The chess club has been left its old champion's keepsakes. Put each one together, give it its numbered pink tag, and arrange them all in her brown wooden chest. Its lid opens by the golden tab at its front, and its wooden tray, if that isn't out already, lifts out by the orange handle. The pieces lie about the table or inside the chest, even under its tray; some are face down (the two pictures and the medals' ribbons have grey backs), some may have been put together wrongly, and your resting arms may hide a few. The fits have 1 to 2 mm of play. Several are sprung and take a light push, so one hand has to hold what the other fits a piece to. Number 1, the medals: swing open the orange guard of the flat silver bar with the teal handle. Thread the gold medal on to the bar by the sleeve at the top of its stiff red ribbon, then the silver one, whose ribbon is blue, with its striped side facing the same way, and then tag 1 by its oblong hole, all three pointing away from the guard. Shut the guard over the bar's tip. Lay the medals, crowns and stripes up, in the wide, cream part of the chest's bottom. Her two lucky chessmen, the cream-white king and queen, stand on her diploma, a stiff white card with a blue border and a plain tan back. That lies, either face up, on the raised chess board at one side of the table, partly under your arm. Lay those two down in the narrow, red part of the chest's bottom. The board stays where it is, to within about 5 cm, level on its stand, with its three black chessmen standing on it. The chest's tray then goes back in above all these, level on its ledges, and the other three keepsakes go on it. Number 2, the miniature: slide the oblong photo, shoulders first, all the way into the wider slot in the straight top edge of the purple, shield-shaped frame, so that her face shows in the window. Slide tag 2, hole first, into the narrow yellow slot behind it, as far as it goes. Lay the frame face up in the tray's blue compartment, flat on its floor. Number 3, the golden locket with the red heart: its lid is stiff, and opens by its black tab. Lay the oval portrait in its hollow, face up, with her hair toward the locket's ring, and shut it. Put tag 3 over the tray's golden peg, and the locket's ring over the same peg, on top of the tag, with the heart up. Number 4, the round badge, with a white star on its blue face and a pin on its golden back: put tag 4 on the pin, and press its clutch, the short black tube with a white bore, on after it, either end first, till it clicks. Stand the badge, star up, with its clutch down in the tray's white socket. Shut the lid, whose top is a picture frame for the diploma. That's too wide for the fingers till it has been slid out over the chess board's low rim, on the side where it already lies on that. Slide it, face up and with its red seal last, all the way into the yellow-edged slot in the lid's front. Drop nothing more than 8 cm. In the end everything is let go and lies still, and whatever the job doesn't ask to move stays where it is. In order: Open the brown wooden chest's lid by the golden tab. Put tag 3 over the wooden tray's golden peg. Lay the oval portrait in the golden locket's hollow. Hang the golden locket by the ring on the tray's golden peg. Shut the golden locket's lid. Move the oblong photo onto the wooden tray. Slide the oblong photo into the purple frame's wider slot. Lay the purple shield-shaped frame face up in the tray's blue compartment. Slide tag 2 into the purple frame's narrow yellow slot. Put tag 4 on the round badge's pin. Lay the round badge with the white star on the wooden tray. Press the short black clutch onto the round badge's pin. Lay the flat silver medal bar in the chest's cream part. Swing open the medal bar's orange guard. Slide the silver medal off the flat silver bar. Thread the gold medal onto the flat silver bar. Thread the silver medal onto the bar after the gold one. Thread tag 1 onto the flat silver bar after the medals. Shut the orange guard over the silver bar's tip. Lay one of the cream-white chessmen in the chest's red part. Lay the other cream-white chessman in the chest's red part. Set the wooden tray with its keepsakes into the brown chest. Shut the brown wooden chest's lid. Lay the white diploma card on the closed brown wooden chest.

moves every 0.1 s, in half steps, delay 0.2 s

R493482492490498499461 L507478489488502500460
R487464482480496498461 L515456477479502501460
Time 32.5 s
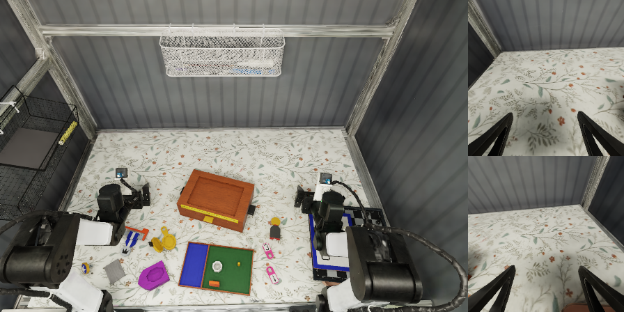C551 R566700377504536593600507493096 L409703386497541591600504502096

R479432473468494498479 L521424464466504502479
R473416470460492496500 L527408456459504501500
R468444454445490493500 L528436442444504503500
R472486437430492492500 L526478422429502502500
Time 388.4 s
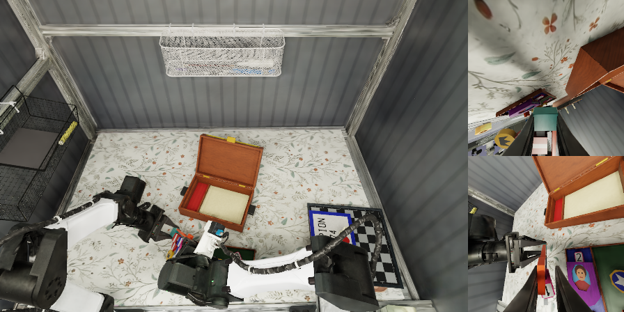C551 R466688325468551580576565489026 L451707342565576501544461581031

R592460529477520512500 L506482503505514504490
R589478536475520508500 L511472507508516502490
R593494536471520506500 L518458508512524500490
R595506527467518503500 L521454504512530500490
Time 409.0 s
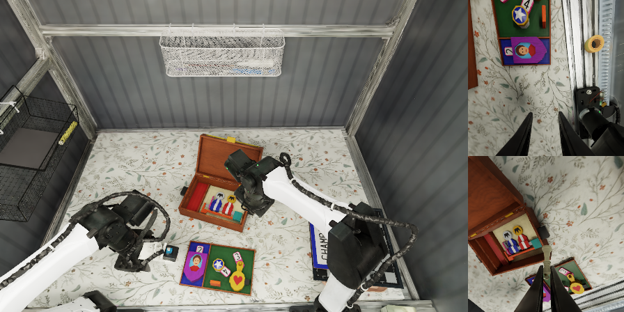C551 R510691356501597526575516436013 L440691312520598496484499401040

R433494568530474484500
R429496568530472484500
R428496571532470483500
R433494568530472484500
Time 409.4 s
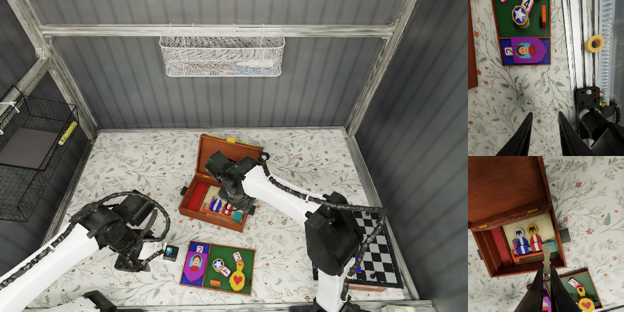C551 R500694363505594533585514449013 L440691312520598496484499401040

R428496566530472484500
R424498568532470483500
R428496566531472486500
R427500564531472486500
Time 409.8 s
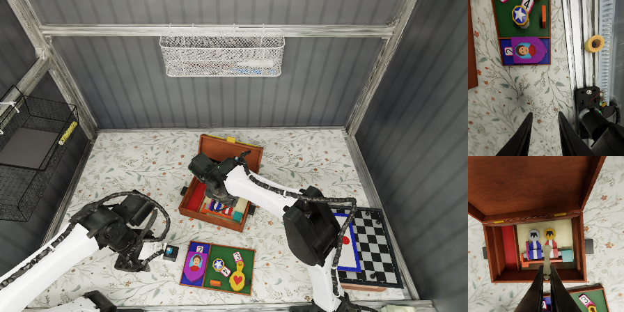C551 R489697370506591542593510464013 L440691312520598496484499401040

R429498565531472486500
R429494565531474486500
R446488550527480491500
R453486546525484492500
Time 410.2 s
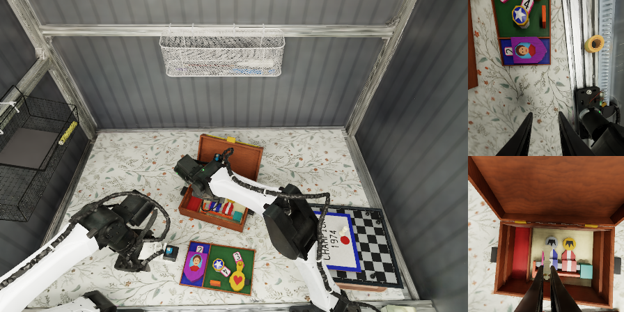C551 R479701377506587550598505479013 L440691312520598496484499401040

R460482542524486493500
R457482544523488496500
R460486538521488497500
R464486533519490496500
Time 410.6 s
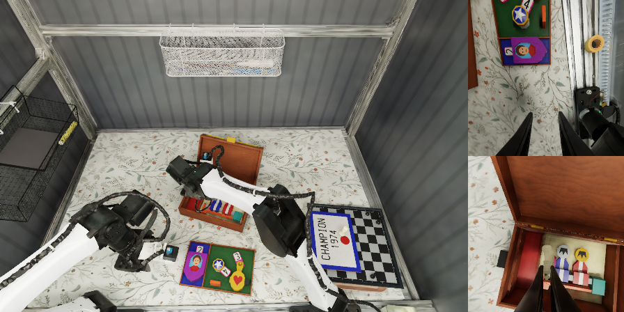C551 R474703381506584555599502487013 L440691312520598496484499401040

R467484531520492498500
R467482531518494499500
R471482529518494499500
R471482529518494499500
